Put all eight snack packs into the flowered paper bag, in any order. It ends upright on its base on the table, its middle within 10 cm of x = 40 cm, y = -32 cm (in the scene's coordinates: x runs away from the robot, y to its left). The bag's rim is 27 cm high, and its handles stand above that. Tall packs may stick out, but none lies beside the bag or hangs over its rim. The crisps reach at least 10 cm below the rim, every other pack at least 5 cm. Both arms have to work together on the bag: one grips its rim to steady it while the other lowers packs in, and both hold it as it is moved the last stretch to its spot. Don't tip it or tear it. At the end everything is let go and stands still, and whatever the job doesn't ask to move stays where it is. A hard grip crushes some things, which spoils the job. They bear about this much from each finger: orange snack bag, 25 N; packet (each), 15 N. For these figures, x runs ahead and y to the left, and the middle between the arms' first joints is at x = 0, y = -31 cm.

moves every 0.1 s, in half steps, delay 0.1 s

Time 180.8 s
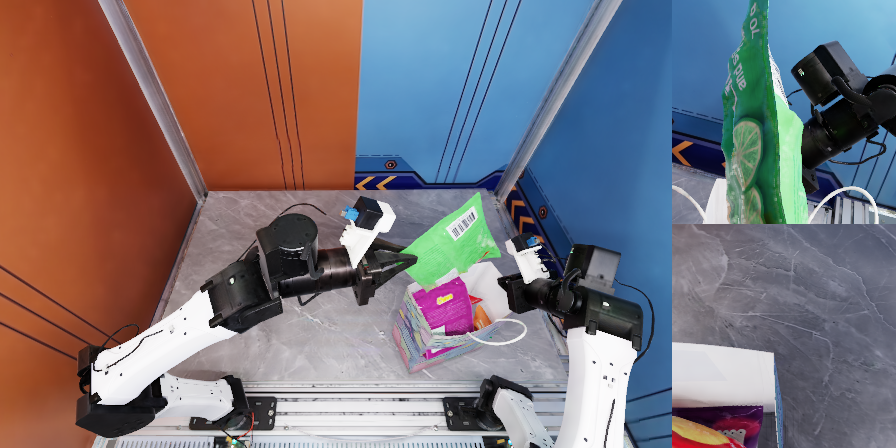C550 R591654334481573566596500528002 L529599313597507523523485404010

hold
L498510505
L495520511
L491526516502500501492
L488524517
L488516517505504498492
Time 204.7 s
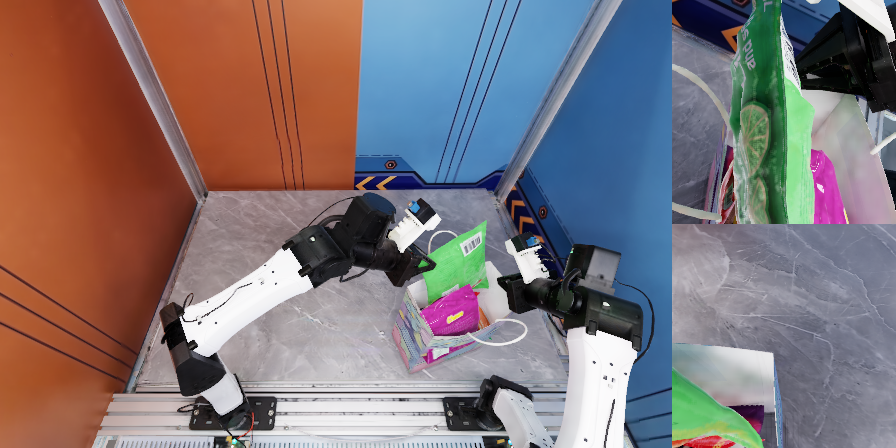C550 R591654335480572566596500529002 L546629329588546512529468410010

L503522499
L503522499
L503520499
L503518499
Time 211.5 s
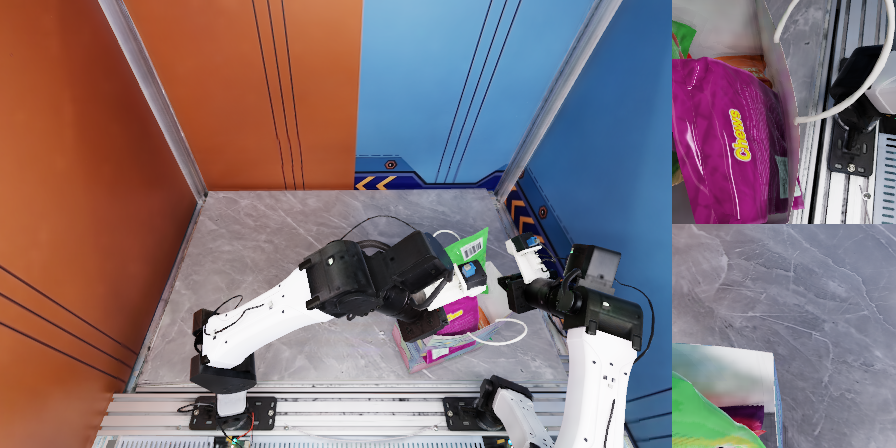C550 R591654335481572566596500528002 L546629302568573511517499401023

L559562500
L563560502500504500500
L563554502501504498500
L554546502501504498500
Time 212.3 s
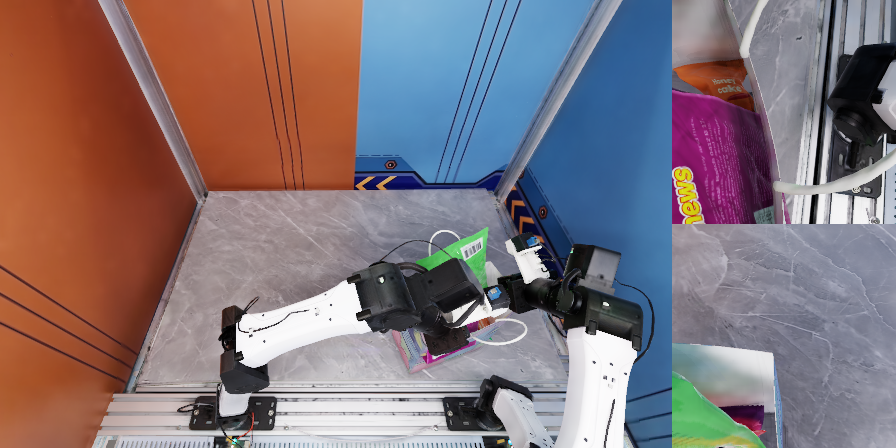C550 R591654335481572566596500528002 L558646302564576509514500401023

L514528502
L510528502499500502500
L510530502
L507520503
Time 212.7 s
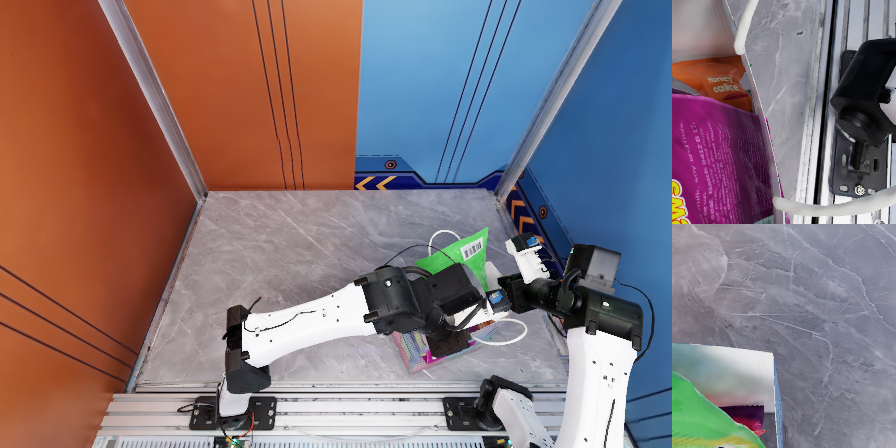C550 R591654335481572566596500528002 L559649302563577509514500401023

L507522503499500502500
L507526503
L507530503
L507532503498500504500
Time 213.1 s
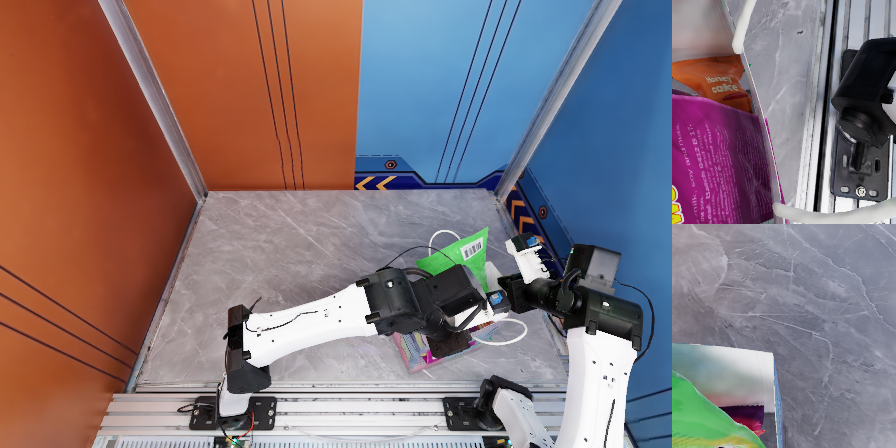C550 R591654335481572566596500528002 L560651302563577509514500401023

L505524502
L505514502
L505512502
L503512503
L503512503
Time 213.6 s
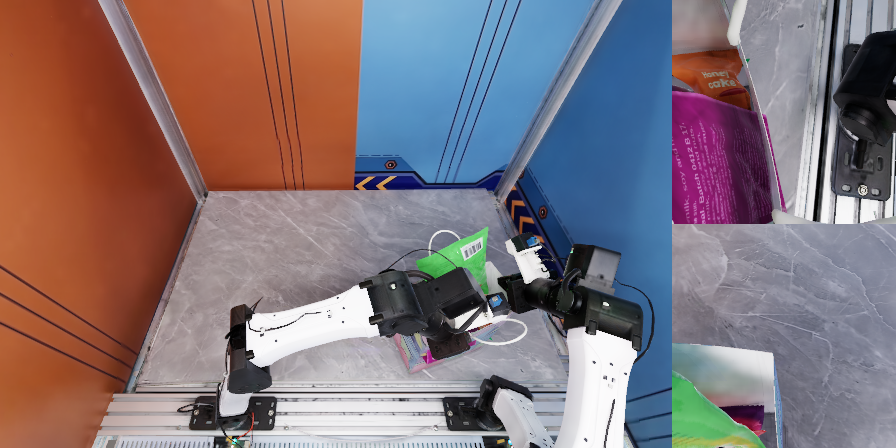C550 R591654335481572566596500528002 L560652302562578508514500401023

L503512503
L502508501
hold
hold
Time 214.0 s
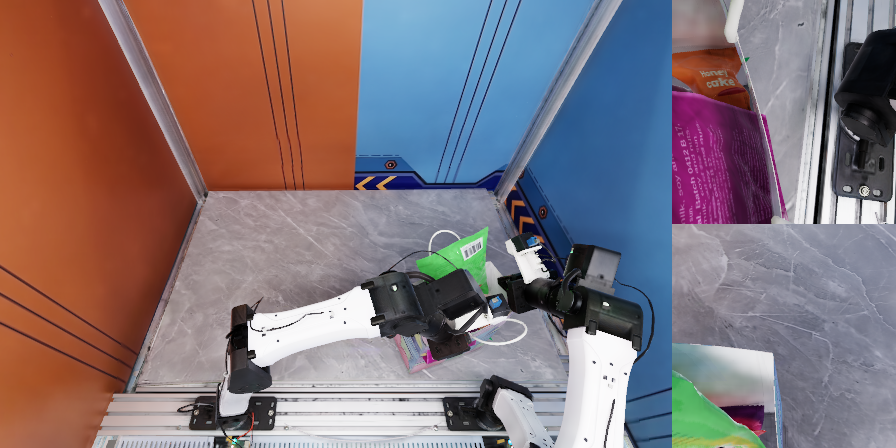C550 R591654335481572566596500528002 L561653302562578508514500401023

hold
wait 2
L498500499499500502491
L498500499499500502491
L498500499499500502487
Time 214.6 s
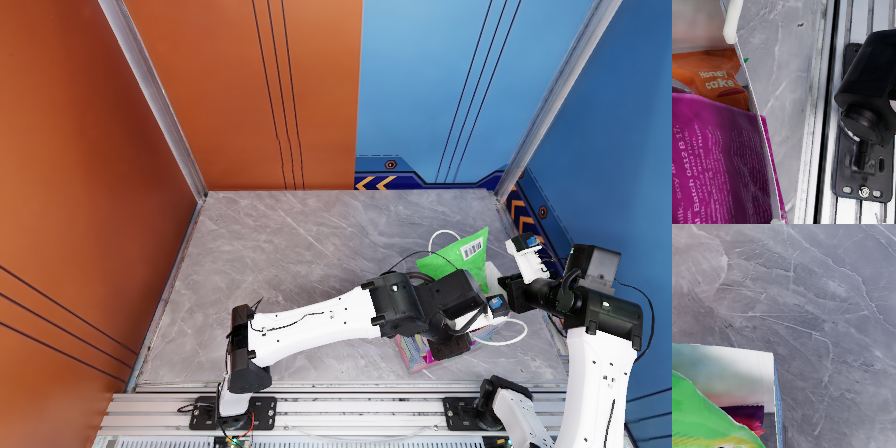C550 R591654335481572566596500528002 L561654302562578508514500401015

L498498499500500500489
L499496497500502500492
L499496493
L498496495
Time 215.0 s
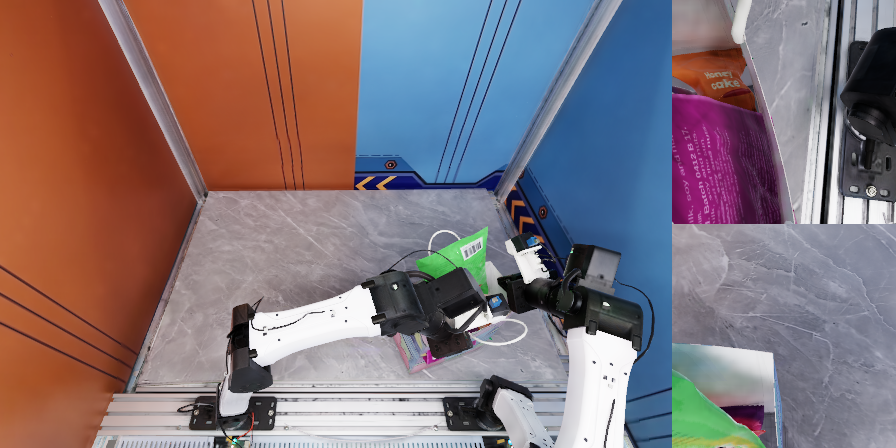C550 R591654335480572566596500529002 L561654303562578509512501401003

L498496495
L500496496
L500496496
L499496497
L499498497
L499498497
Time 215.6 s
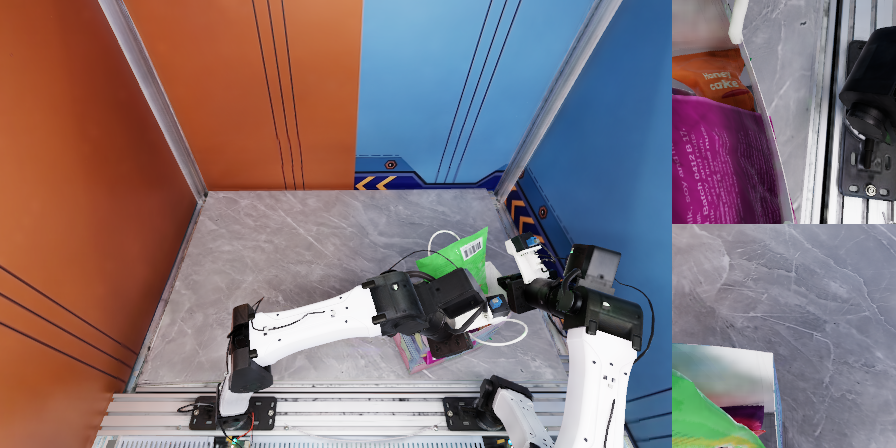C550 R591654334480572566596500529002 L561654303562578509512501401003

L499498497
L499498497
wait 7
R502480496502500501498 L500480496
R503462493504500502498 L501464492502498501499
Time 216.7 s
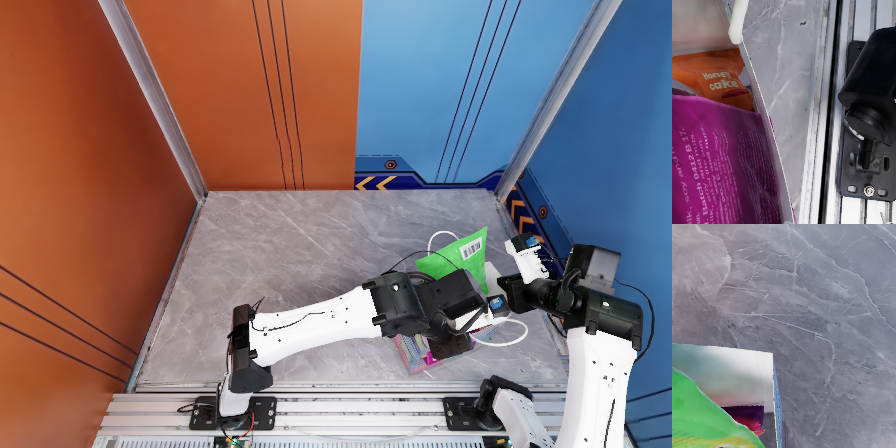C550 R591654334480573566596500529002 L561654302561578508513501401003

R501450492507500503498 L500454491504500502499
R501440498513500501498 L498450499509500500499
R493444516517500501498 L489458515513500499499
R484448530517498501498 L483466528514498498499
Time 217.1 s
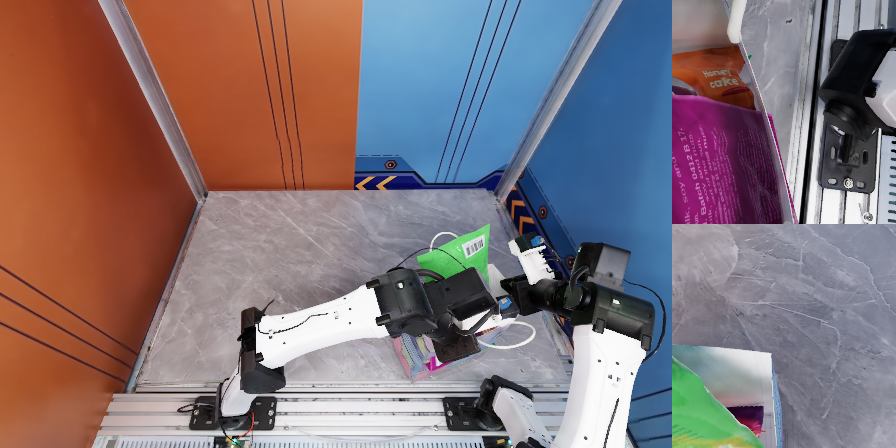C550 R591651331479574564596502529002 L561649299559580507513498401003

R476458549517498501498 L474476543514496498499
R471462561517498501498 L468478558513496495499
R462458575521502503498 L458476569514498493499
R457456582522502505498 L453474577517500492499
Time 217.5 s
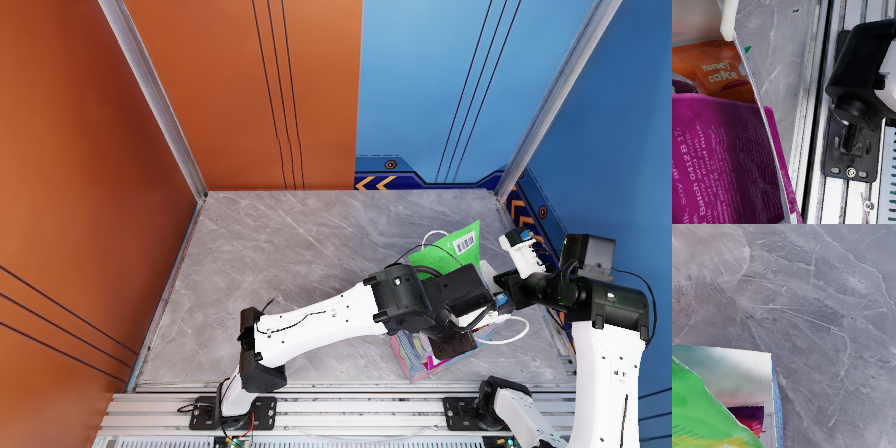C550 R586651336478576561594501534002 L557649302557582507517497401003

R451456590522504505498 L445472585517500492499
R452456594522504505498 L443470589519500491499
R448450597524504506498 L441468590519502491499
R448446597525504507498 L442466590522502490499
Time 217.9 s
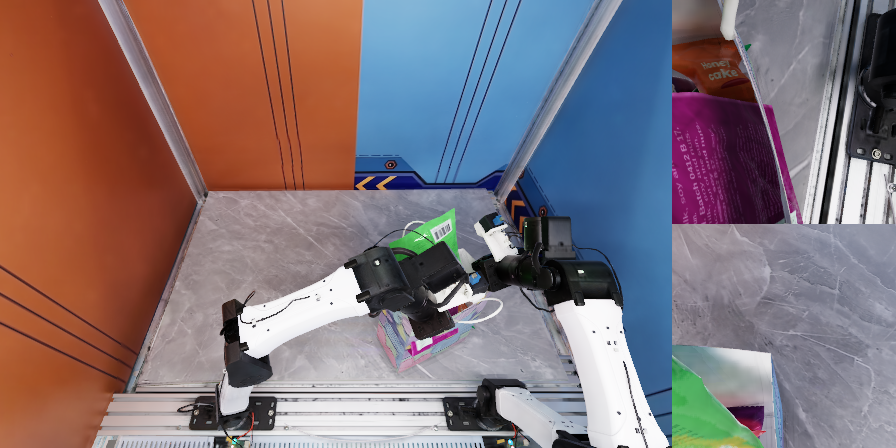C550 R576653346475578558593502537002 L549650312556582507520495402003

R463444580525506507498 L456464575522504490499
R463446580526506505498 L454464574522502490499
R457446582524504504498 L451464577522502490499
R460448574524504506498 L456464570520502489499
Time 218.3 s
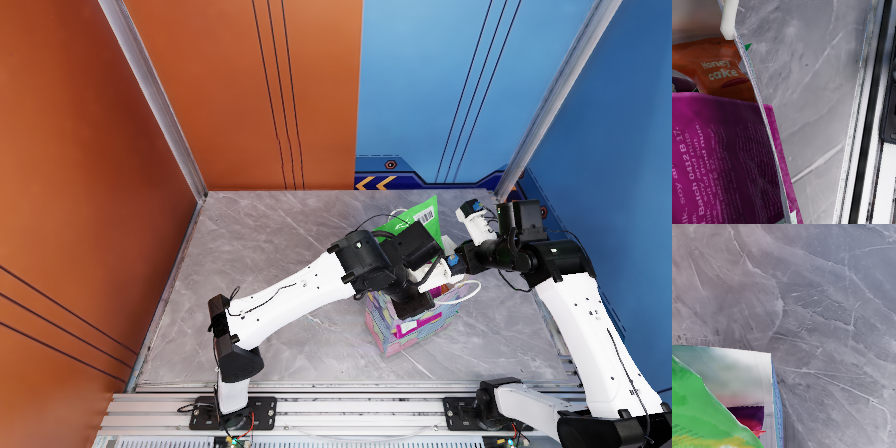C550 R569653355474577558592502538002 L543650320556583509522496402003

R456448584524502506498 L451464577522500490499
R455448583524504506498 L450464578522500490499
R460448574524504504498 L454464569520500489499
R455448581524502506498 L450464574522500490499
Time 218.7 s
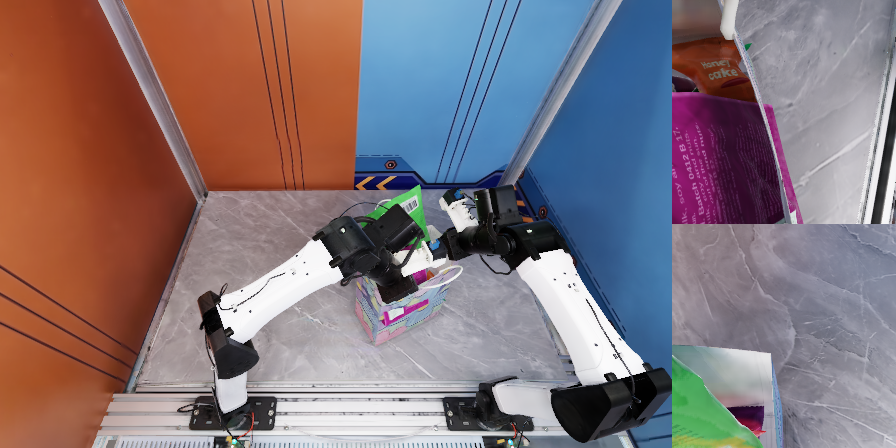C550 R562653364473577557591502541002 L536650329555583510524496403003

R452448584524502506498 L448464578523500488499
R460448574523502503498 L457462568521500487499
R454448578524502506498 L451464570522500490499
R454448578524502506498 L450462574522500490499
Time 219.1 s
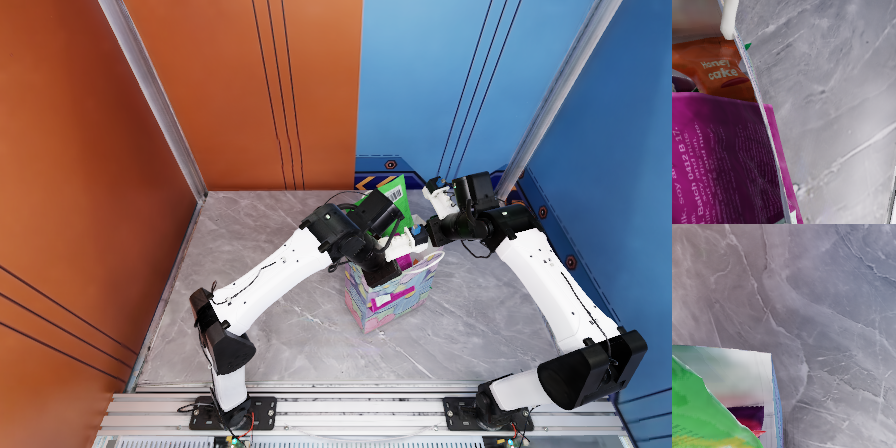C550 R555653373471577557590502543002 L530650337555583511526496404003

R449448587524502506498 L444460578522500490499
R448450584524502506498 L444462578522500490499
R464450567522504505498 L458460560522502490499
R474452559522504505498 L468462553520502489499
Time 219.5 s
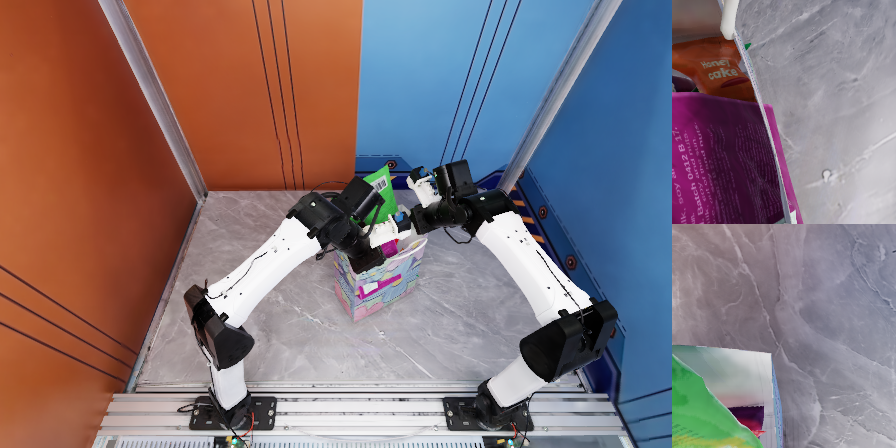C550 R547653382470577557589502545002 L523650345554583513529496404003

R479454552522504505498 L474464550520502489499
R479456552520504504498 L474466548520502489499
R484458546520504504498 L479466543520504489499
R487460544520504504498 L481468542520504489499
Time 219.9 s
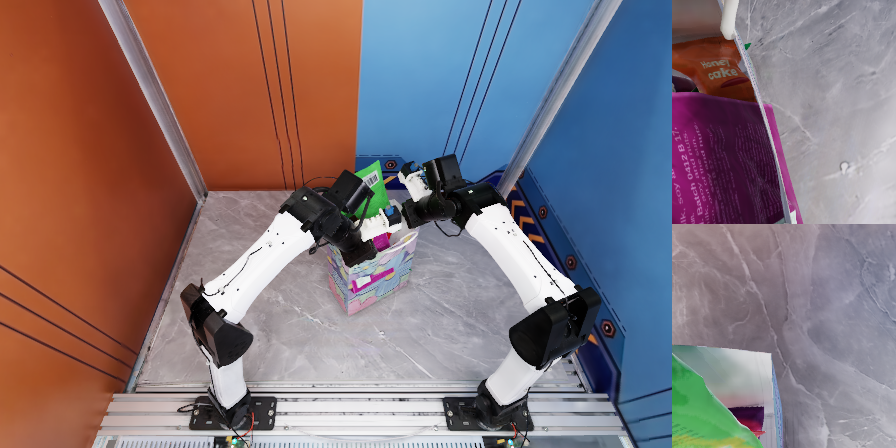C550 R543653386469576557589502546002 L519650349554583514530497405003

R491462540520506504498 L485468539518504488499
R490464542520506504498 L487470540518504488499
R489464543518506504498 L486472542520504489499
R495464541518506504498 L489472539520504489499
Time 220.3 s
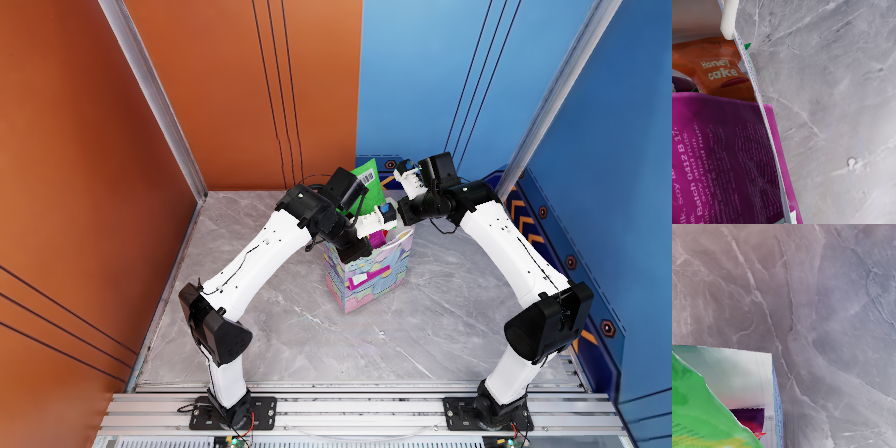C550 R541653387468576557588502547002 L517650350554583514531496405003

R496466540518506504498 L489474539520504489499
R499470537518506504498 L492478538520506489499
R500470535518506504498 L493478536520506489499
R502468536518506504498 L495476535520506489499
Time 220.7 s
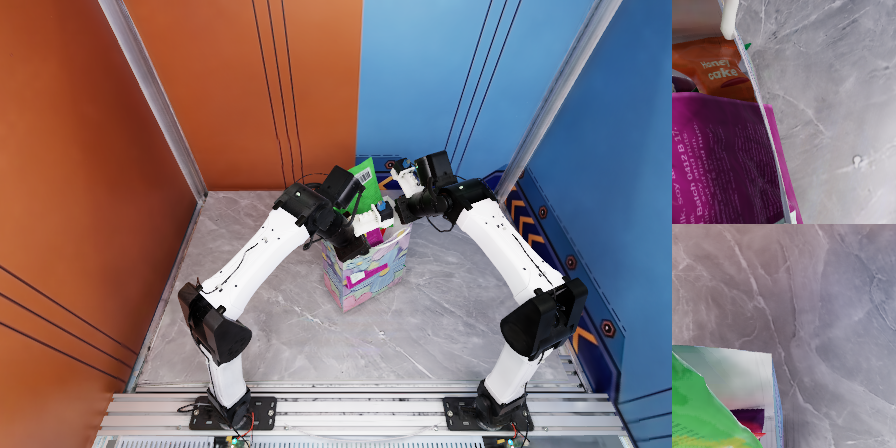C550 R540654389468576557588502547002 L516651351554583514531496405003

R502466534518506504498 L496474533520504489499
R503464532518506504498 L497472531520504489499
R503464532518506504498 L497472531520506489499
R503464532518506504498 L497472531520506489499
R502466529518506504498 L498472530519504491499
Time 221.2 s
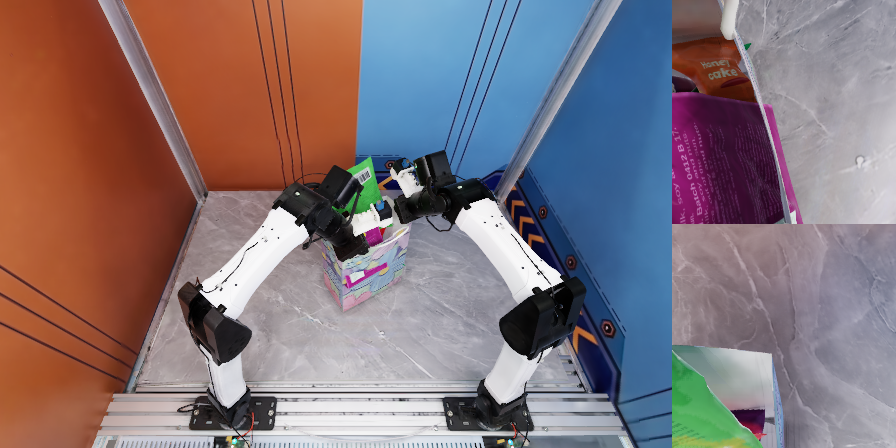C550 R539653390468575558588501547002 L516651353555582515530497405003

R503472523514506504498 L500474520517504492499
R504482515509504504498 L503478512512502492499
R503488508505504502498 L504480506510502493499
R503492503 L504482502507500494499
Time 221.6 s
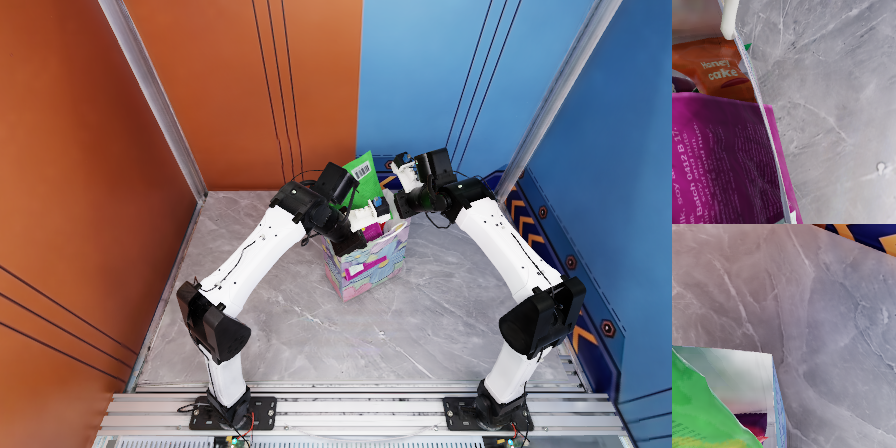C550 R540650393469571563589499545002 L516650356557580518529501404003

R500496500 L502482496504500495499
L502482496504500495499
L502482496
L502484496
L502484496
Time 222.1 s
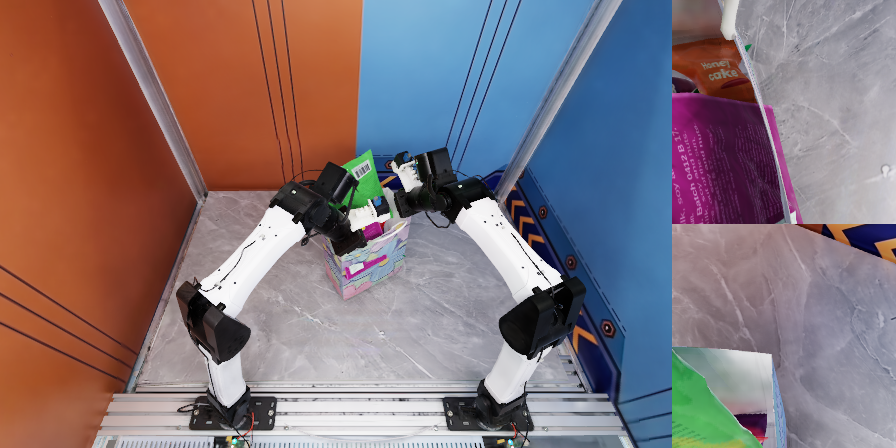C550 R540650393469571564589499545002 L515650356557580519529502404003

L502486496
L504490495
R505500498 L506492496
R505500498 L505494498
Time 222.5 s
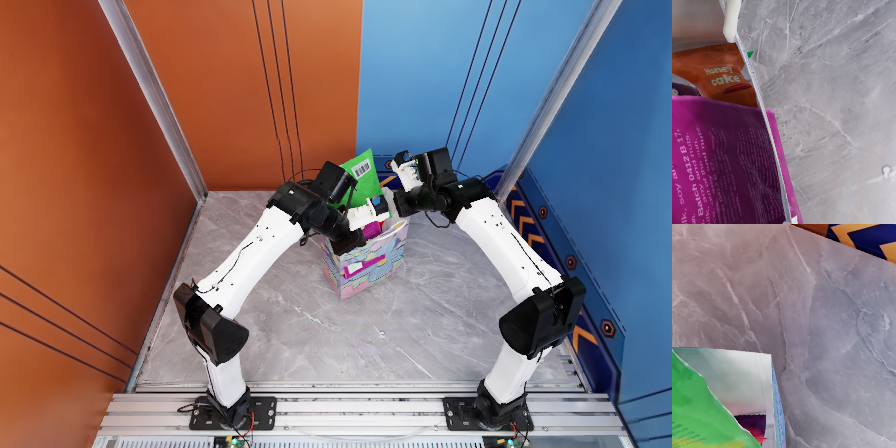C550 R539650393468570564589500545002 L515649356557580520529502404003

R505500498 L505494498
R505502498 L505496498
R504502500 L505496498
R504502500 L503496499
R504502500 L502496501
R504504500 L502496501
R504504500 L502496501
R504504500
R504504500
R504504500
R504504500
R504504500
R504504500
R503514499 L503508499
R503522499 L503516499
R503528499 L502522501
R500532500 L499526502
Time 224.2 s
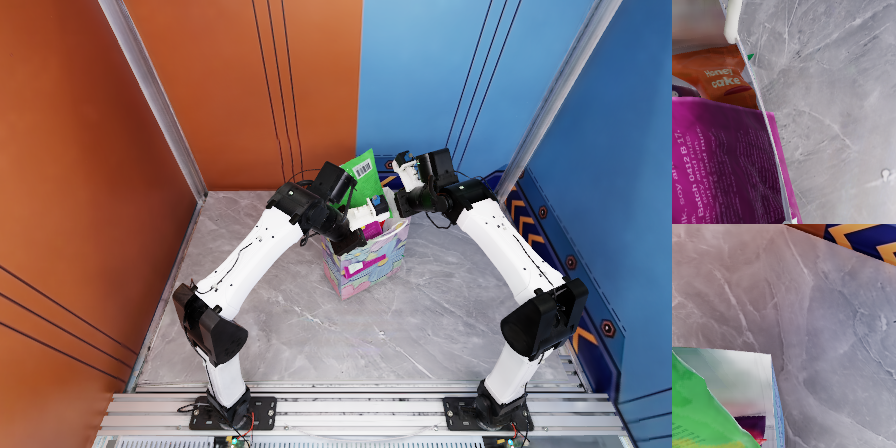C550 R540650392468570564590500544002 L516650356558579519529502404003

R498524504 L498520504
R497522503 L497520503
R497522503 L497520503
R497526503 L497524503
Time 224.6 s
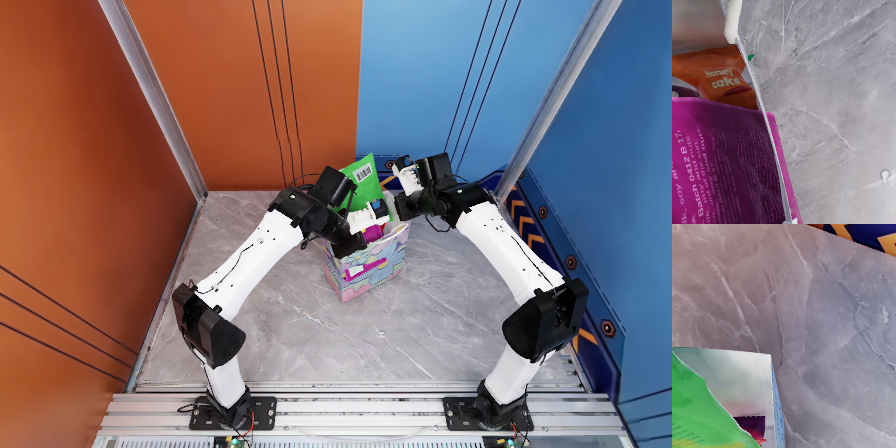C550 R540653392468570564590500544002 L516652356559579519529502404003

R497522503 L497520503
R497516503 L497514503
R497516503 L497512503
R497516503 L497512501
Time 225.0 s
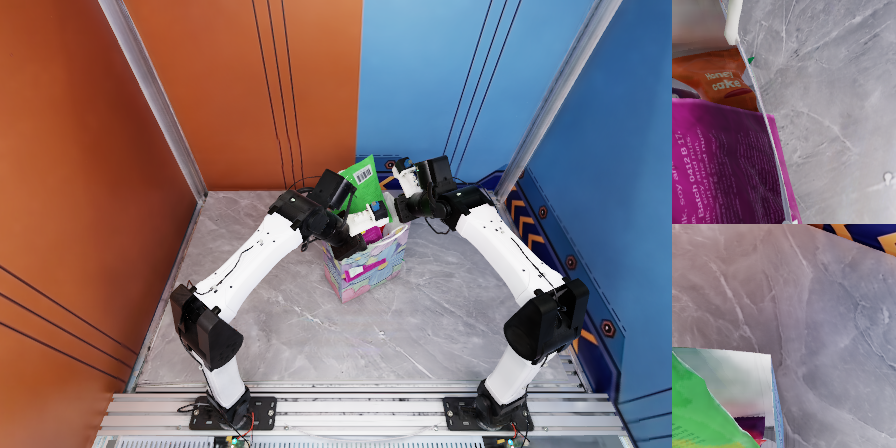C550 R540654392468570564590500544002 L516653356559578519529502404003

R497516503 L497512501
R497514503 L495512502
R497514501 L495512502
R497514501 L495512502
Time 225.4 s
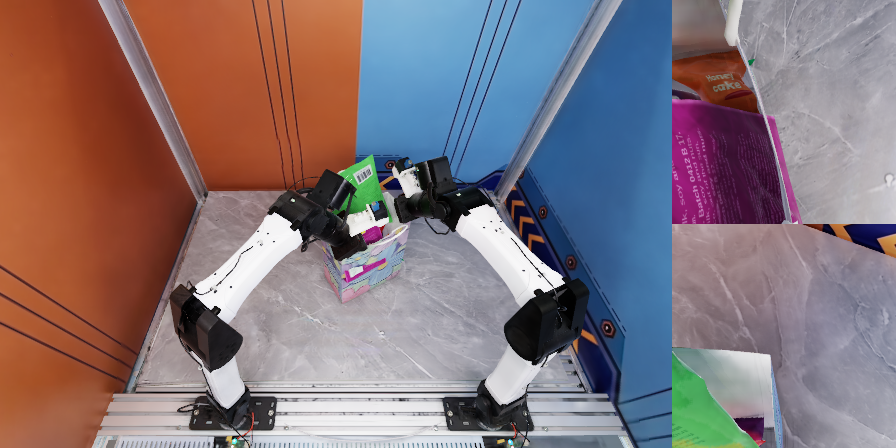C550 R540654393468569565590500544002 L516653356560578520529503404003

R497512501 L496512500
R498512499 L496512500
R498512499 L496510500
R498512499 L496510500
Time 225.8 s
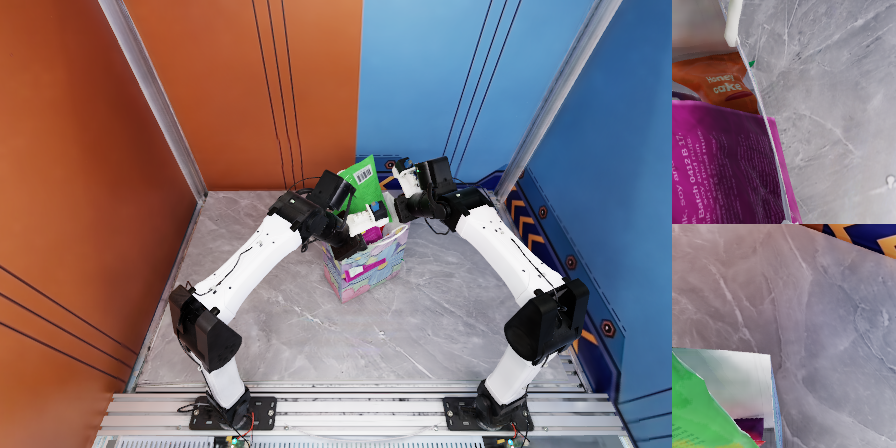C550 R540654393468569565590500544002 L516653356560577520529503404003

R498512499 L496510500
R498512499 L496510500
R498512499 L496510500
R498512499 L496510500
R498510499 L496510500
R498510499 L496510500
R498510499 L496510498
R498510499 L496510498
R498510499496498498522 L496510498498500504521
R498510499496498498522 L496510500498498504521
R496508494496496498515 L496512498498500505515
R487488481498490504500 L496526498494500508500
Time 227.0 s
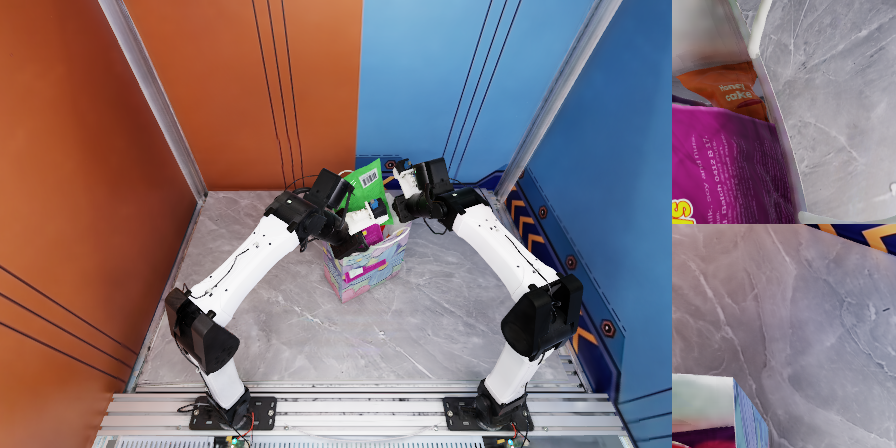C550 R542658395473571565591498541023 L516649356562575524530506405022

R487478479500490504500 L498536499491502511500
R487478479500490504500 L498536499490502509500
R487478479500490504500 L498534499490502509500
R488478482502492505500 L500528500492502508500
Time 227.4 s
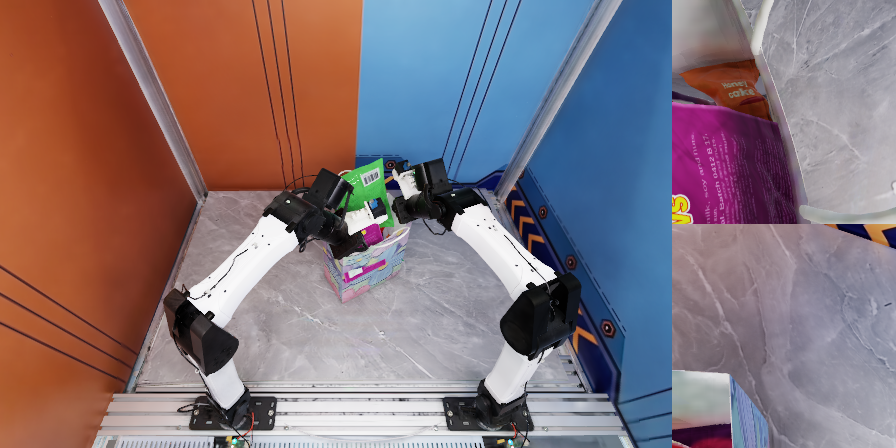C550 R542659395472572564591499541023 L516652356560577523530504405022

R492454483503492503500 L495500496496502505500
R498438484503496503500 L492468494
R502424486 L487440494
R504418486 L485428494
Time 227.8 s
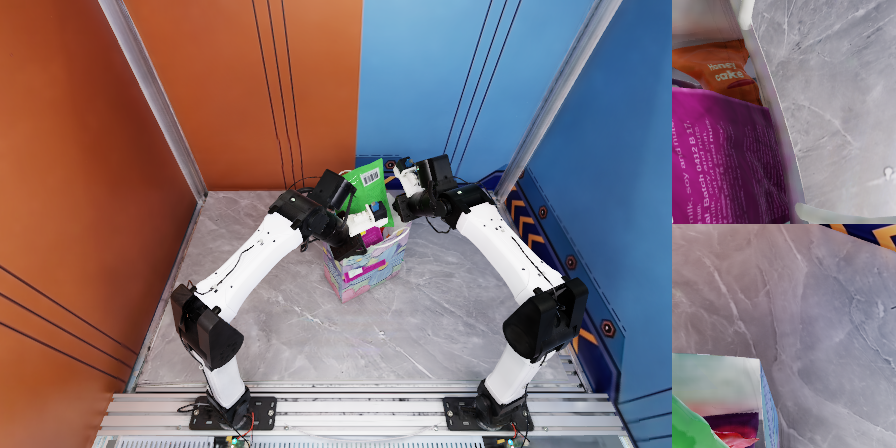C550 R541650392469570564590500543023 L515650356558579520530503405022

R515428485 L474438484
R524444485 L464454478
R545470487491498496500 L450470469
R558488493489500495500 L446476465
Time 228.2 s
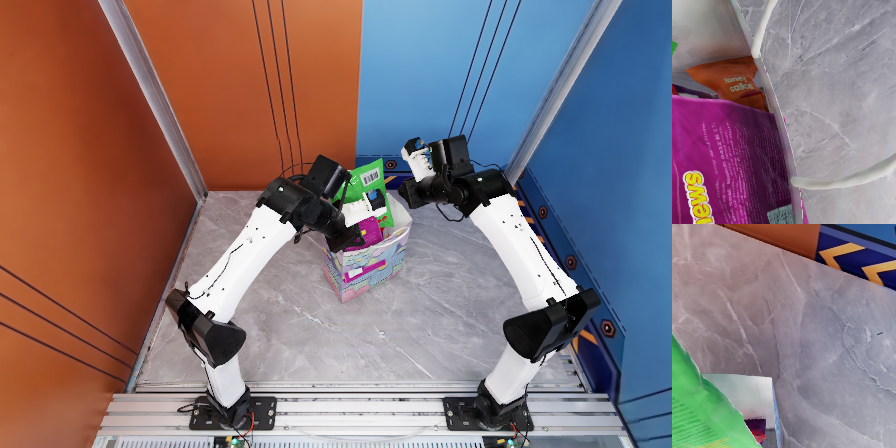C550 R544635389467567567590500544023 L512643354558579521530504405022

R558498497489500495500 L445472460
R545502496491498496500 L451466457
R532500497495496498500 L461468461501504494500
R526498501496496498500 L469476467501504494500
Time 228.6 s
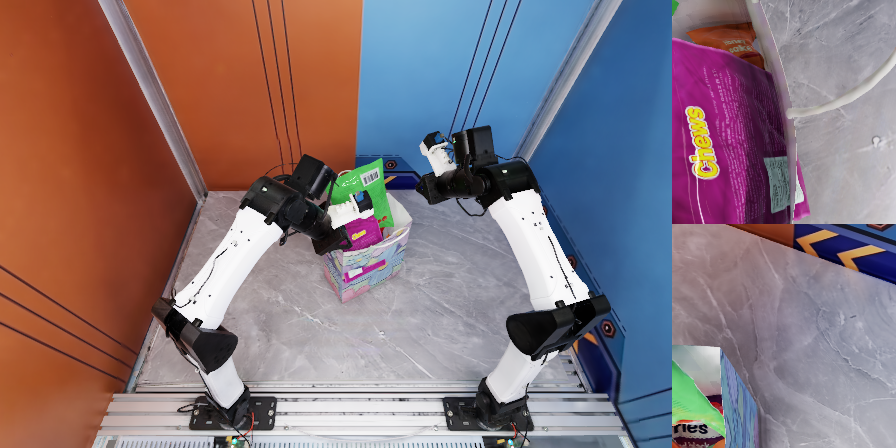C550 R554633388470570565591500542023 L504640350557580521531504405022

R522496501 L475484472500504496500
R519490502 L478488475
R514492502 L482484477501504494500
R514490502 L482482477501504494500
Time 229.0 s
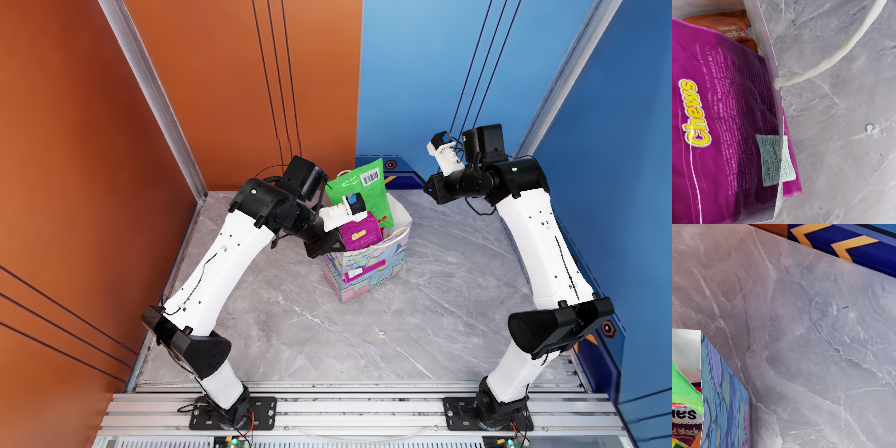C550 R557633388470571564590500543023 L501640348556580521530503405022

R514490504 L482480477501502494500
R514490504 L482480477501502494500
R509492504 L486482478501502494500
R504496506 L488484482501504494500
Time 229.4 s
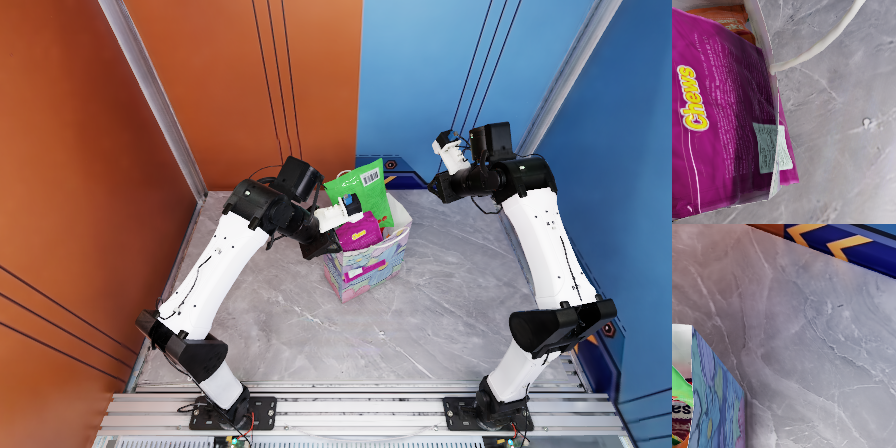C550 R560632387470570564590500543023 L499639347556580521530503405022

R499498506 L494486484501504494500
R499498506 L495488487501504494500
R500500509 L495488487501502494500
R500500509 L495488487501502494500
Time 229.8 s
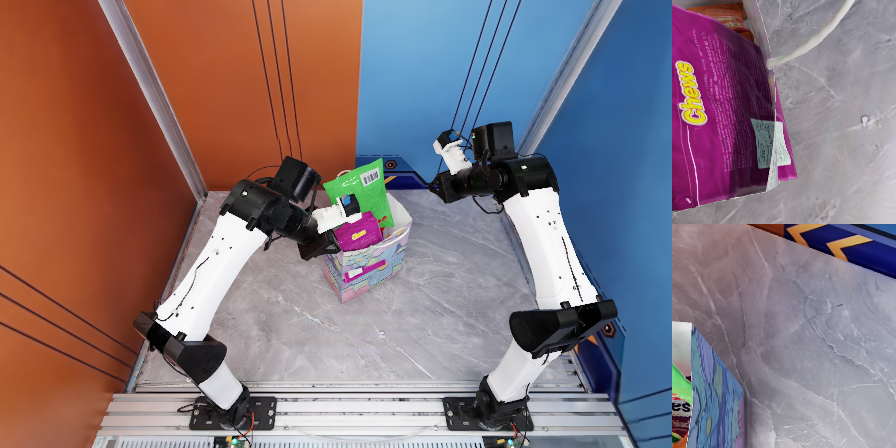C550 R560631387469570564590500544023 L499639347557580520530503405022

R500500509 L496486489
R499504508 L499488493
R499508508 L502494496
R499512506
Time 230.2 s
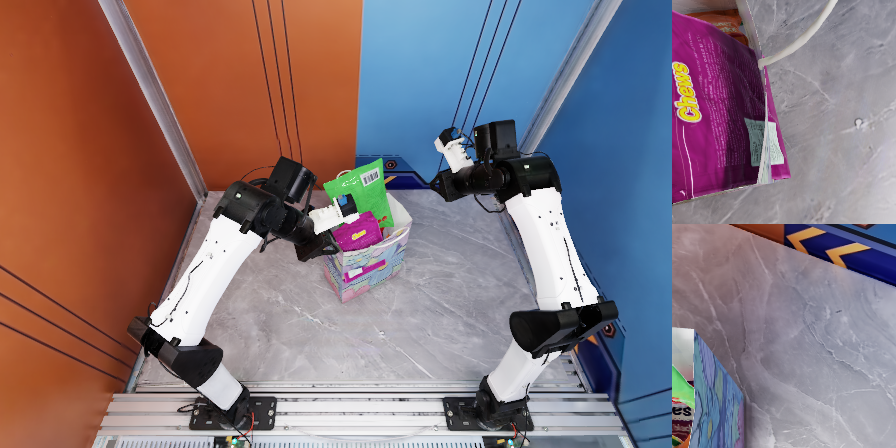C550 R560630387469569565590500544023 L499637345559578520529503404022

R500510504
R501506503
hold
hold
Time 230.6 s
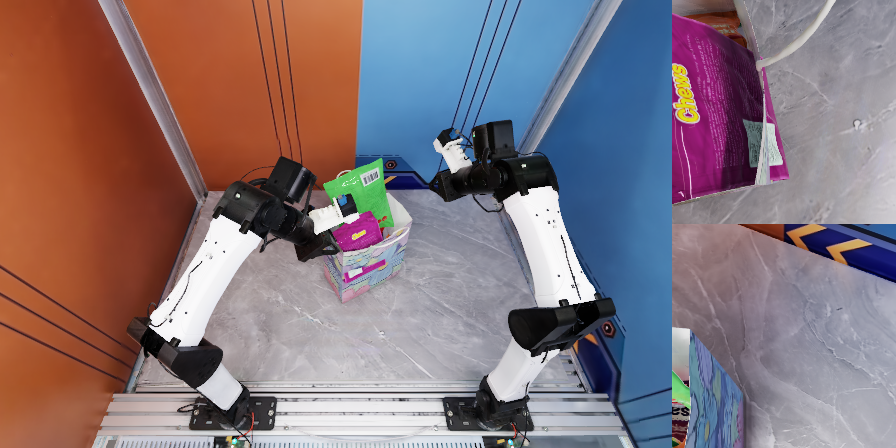C550 R560631388469570564590500544023 L499637345559578520529503404022

hold
hold
hold
hold
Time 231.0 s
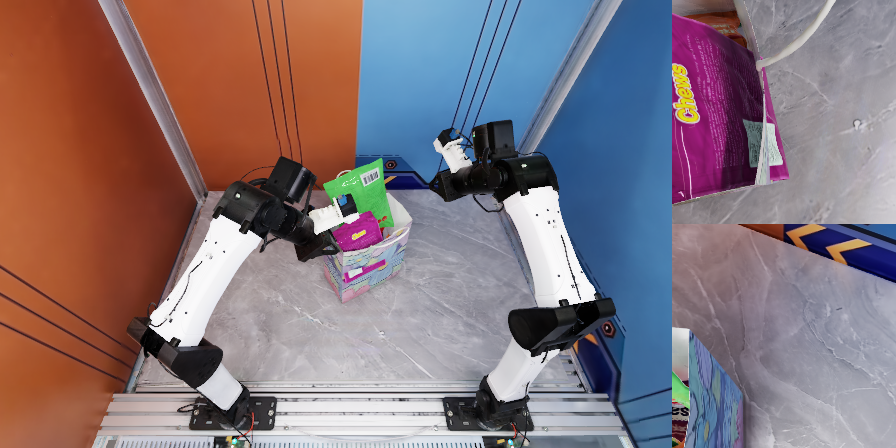C550 R560631388469570564590500544023 L499637345559578520529503404022

hold
hold
hold
hold
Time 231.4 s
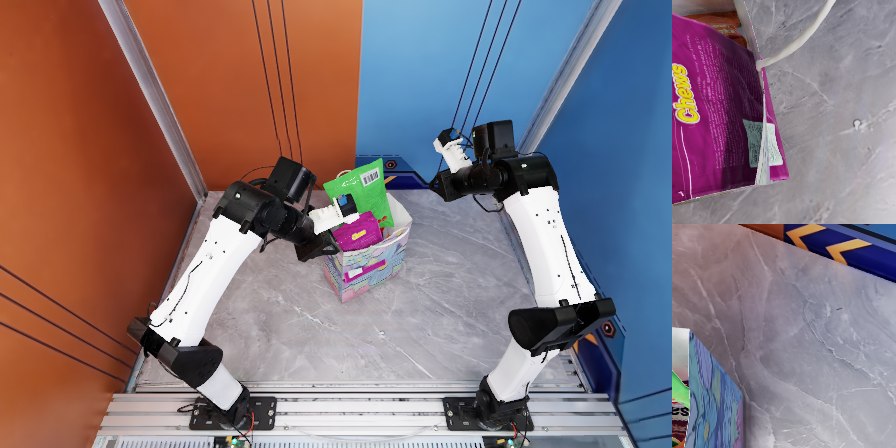C550 R560631388469570564590500544023 L499637345559578520529503404022

hold
hold
hold
hold
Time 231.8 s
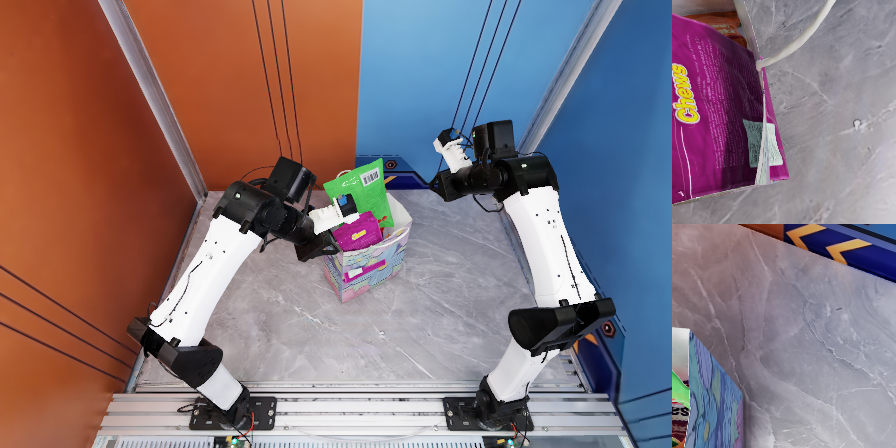C550 R560631388469570564590500544023 L499637345559578520529503404022

done
